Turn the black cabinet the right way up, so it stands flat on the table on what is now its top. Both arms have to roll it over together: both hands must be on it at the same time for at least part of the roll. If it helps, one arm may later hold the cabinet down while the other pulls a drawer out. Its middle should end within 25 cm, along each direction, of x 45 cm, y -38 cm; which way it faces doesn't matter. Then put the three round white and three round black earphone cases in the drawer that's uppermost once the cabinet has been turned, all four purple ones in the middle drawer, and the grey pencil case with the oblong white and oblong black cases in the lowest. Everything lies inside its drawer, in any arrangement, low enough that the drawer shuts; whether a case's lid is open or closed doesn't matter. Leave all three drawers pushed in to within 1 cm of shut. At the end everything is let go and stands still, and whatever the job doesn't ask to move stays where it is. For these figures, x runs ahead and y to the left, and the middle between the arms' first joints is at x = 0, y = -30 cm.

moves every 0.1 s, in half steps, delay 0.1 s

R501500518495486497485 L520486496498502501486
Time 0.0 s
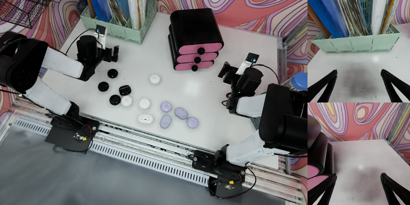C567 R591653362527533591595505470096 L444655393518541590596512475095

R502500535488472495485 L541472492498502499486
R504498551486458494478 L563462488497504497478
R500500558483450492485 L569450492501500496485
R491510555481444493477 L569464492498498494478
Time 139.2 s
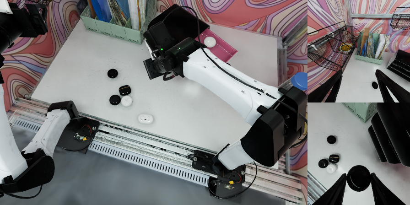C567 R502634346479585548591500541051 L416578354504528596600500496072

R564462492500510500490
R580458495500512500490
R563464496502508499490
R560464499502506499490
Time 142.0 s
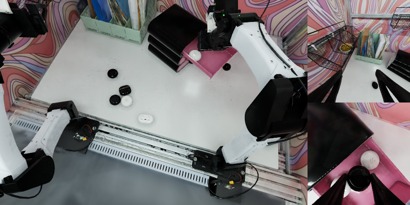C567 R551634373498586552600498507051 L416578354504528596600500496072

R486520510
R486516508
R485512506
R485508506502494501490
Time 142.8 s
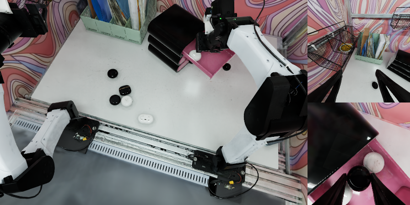C567 R550637374497585553600498508051 L416578354504528596600500496072

hold
hold
hold
hold
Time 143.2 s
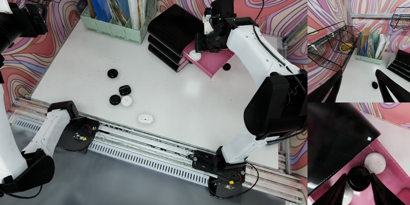C567 R549637374496585553600499509051 L416578354504528596600500496072

hold
hold
R502500499500500500514
R502500499500500500509
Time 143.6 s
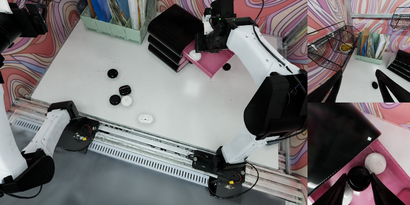C567 R549637374496585553600499509051 L416578354504528596600500496072

R502500499500502500508
hold
hold
hold
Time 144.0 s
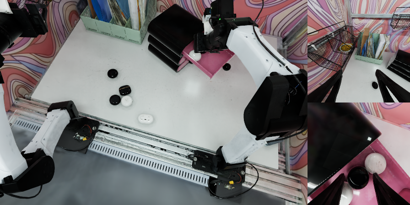C567 R549637374496585553600499509060 L416578354504528596600500496072

hold
R505484494
R506468492
R511446486
R513424486
R494398471504496501500
R478384452504494501500
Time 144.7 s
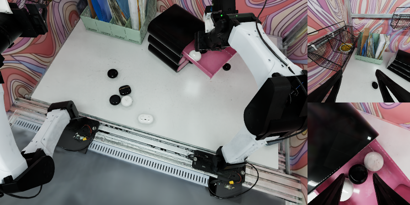C567 R550633373496586552600499509060 L416578354504528596600500496072

R457398431505492503500
R442416421507490502500
R436440417505490503500
R461466438
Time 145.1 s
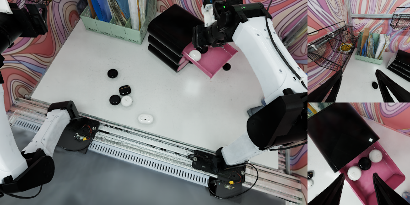C567 R540620364491584554599499517060 L416578354504528596600500496072

R463486450500498500500
R452494458502498501500
R438494453502498501500
R420490463507494504500
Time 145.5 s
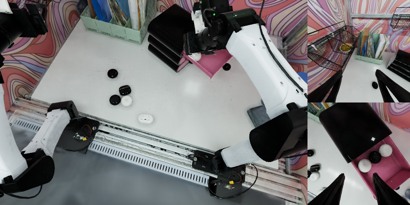C567 R533622358490585551598499520060 L416578354504528596600500496072

R423488479512496505500
R426494488512498505500
R453490497512502505500
R450496508512502505500
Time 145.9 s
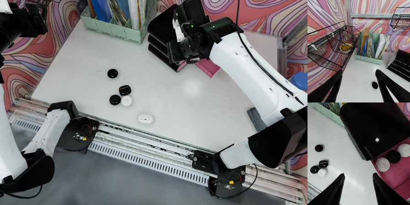C567 R519623353486584552596500527060 L416578354504528596600500496072

R444510514509502504500
R430522516507498502500
R443518512
R444514514507498504505
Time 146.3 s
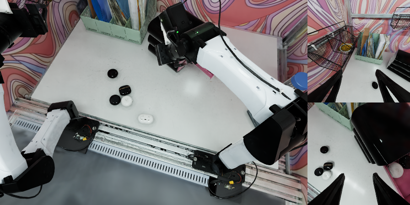C567 R510627354483583553595500530060 L416578354504528596600500496072

R441508519510500505505
R425514522510498505500
R440510517507498504500
R437504520510498505500
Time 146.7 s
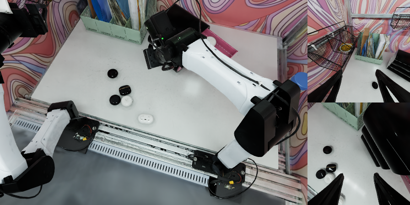C567 R498635354482584552594499535064 L416578354504528596600500496072

R434494525513498509500
R419496530515496508500
R436494523510498507500
R433500520510496507505
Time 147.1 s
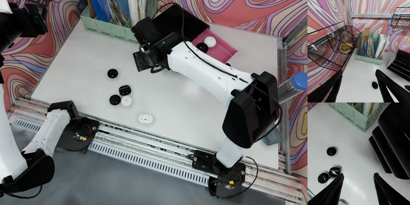C567 R488639356479582553592499539064 L416578354504528596600500496072

R431498522510498507505
R416502527512496507500
R433498522510498507500
R435502519508496506500
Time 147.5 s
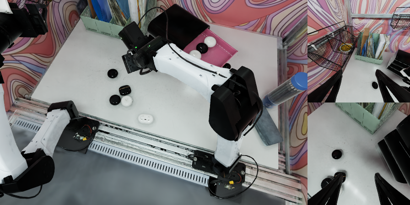C567 R480642358476581553591499542069 L416578354504528596600500496072

R433500522510496507500
R416502527510496507500
R437500518510498505500
R434506515508496506500
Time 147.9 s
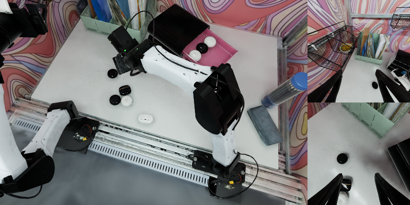C567 R470646360473580554589500545069 L416578354504528596600500496072

R432506518508496506500
R422506525510496507500
R437504518508496506500
R447508511507496504500
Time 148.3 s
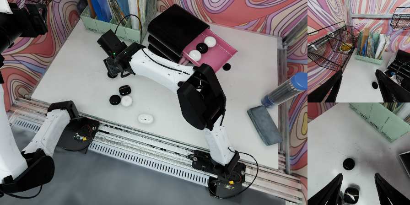C567 R459651361470579554587500549069 L416578354504528596600500496072

R456504513507498504500
R457502517508498506500
R461502516508498506500
R466502512507498504500
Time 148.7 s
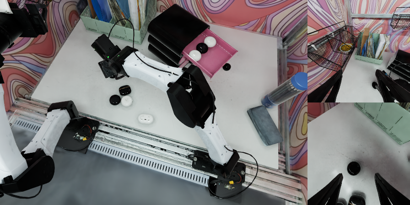C567 R454655362469579553586500551069 L416578354504528596600500496072

R468496511506498505500
R472490512506498505500
R478492511506498505500
R483498507506500505500
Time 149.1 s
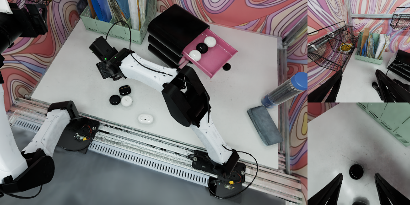C567 R451657362468578554586500551069 L416578354504528596600500496072

R485502506506498505500
R487506504
R490510503
R494510500
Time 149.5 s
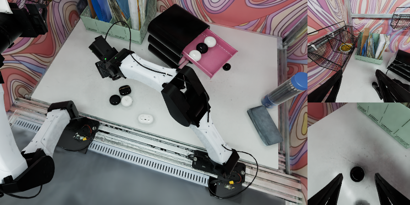C567 R449657363466576555586501551069 L416578354504528596600500496072

R494508500
R496508499
R496506499
R496506499
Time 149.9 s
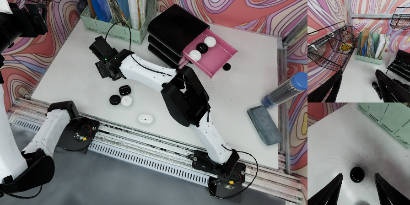C567 R449657363466576555586501551069 L416578354504528596600500496072

R496506499
R498506499
hold
hold
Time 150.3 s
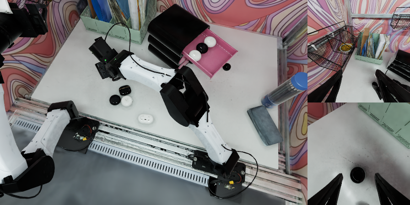C567 R449658363466576555585501552069 L416578354504528596600500496072

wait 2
R500514494
R498530486
R498542486
R496540493
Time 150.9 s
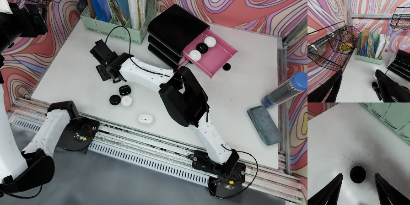C567 R449662362466577554585500553069 L416578354504528596600500496072

R495534504
R498536509503504503500
R500534508
R500532508
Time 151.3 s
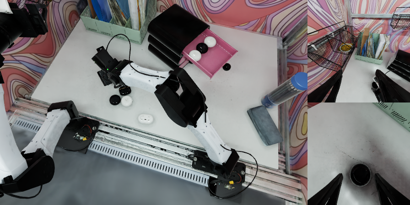C567 R448669360466577554584500554069 L416578354504528596600500496072

R500524508
R500520506
R502514506
R502510506
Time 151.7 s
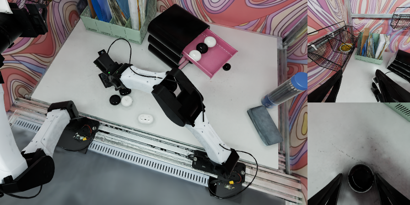C567 R448673361465576554584500554069 L416578354504528596600500496072

R504512505500504500470
R505512503500504500470
R507512502499504498484
R508510500499504498489
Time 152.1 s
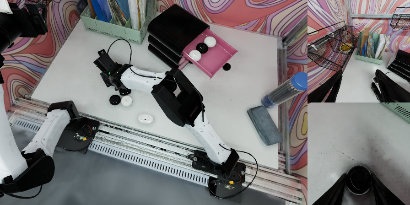C567 R447673361464575555585501553050 L416578354504528596600500496072

R523466502495510497476
R536420502493516496476
R535422500493516496476
R527424498496512499490
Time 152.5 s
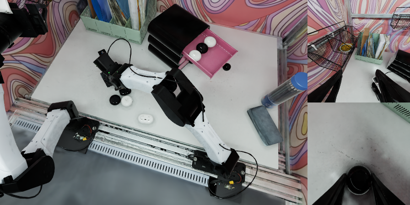C567 R449673361467577554585500552051 L416578354504528596600500496072

R514428504501510504490
R507430510504508507490
R502430514507508508490
R498428515507508510490
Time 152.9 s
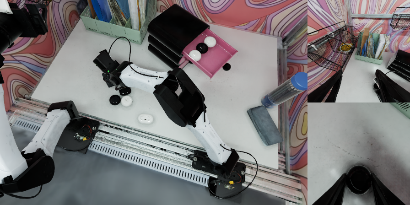C567 R452672359471581552586498551051 L416578354504528596600500496072

R496432516509506510490
R498448513507504508490
R502476508504502505490
R505504503
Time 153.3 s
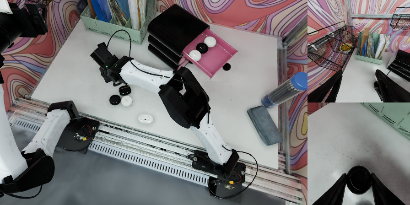C567 R451662361468577556587501548051 L416578354504528596600500496072

R506518500
R504520499
R501520498
R501520496
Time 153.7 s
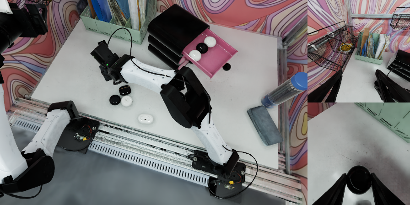C567 R451661361468576556588501548051 L416578354504528596600500496072

R501520496
R501518498
R499514498
R498510499
R498510499
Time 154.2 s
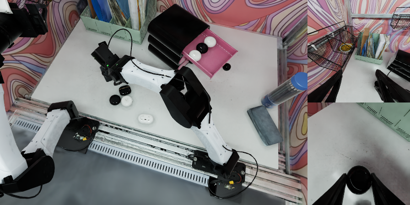C567 R451662361469577556588501548051 L416578354504528596600500496072

R499510498
R499510498
R499510498
R535488490493514498490
R568464482489530497490
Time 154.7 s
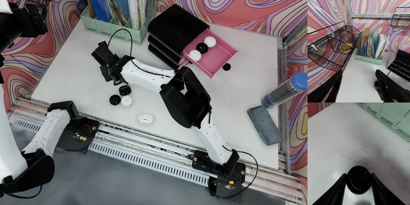C567 R451662361469577556588501548051 L416578354504528596600500496072

R591446478486540496490
R601412481491544498490
R590394488497542503490
R592398486499542502490
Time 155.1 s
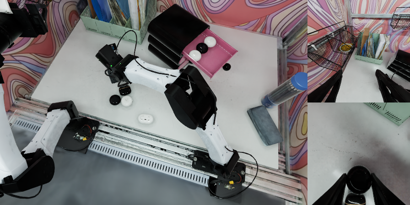C567 R462661358480582553594501534051 L416578354504528596600500496072

R596416480496542501490
R597432476493540498490
R601434475493540496490
R602428477495540497490
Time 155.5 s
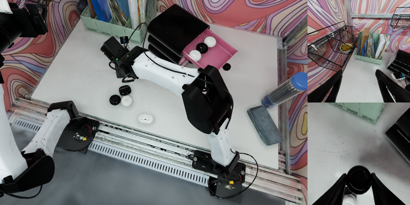C567 R474652356489584554599503516051 L416578354504528596600500496072

R601428475495540497490
R602426472497540497490
R602426472496542495490
R602430470496540495490
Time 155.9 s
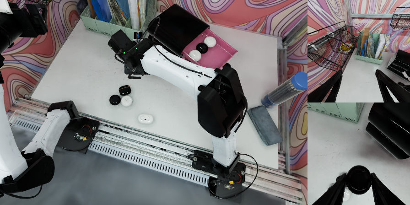C567 R486645354499585552600503498051 L416578354504528596600500496072

R606432469496540495490
R606426469496540495490
R606424469498540494490
R608426469498540494490
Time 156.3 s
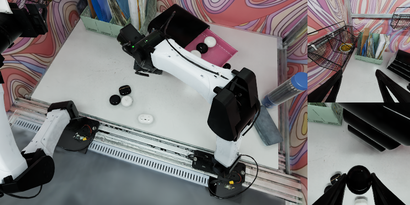C567 R500639350511588547597500478051 L416578354504528596600500496072

R606424471498540494490
R605422474501540496490
R606422479503538495490
R610426478502538493490
